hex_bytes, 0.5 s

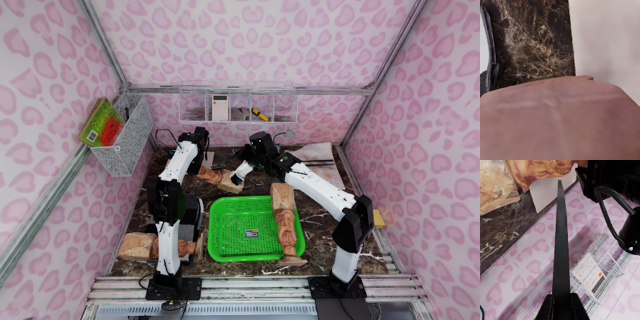R -8 607 541, -55 53 65, -65 -76 6, 15. L -230 745 581, -30 93 22, 17 -17 97, 53. Camera 889, -1 76 65, 100 1 0

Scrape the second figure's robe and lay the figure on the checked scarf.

82182D81B7EC80D7E2FFF800800800800800800DBC
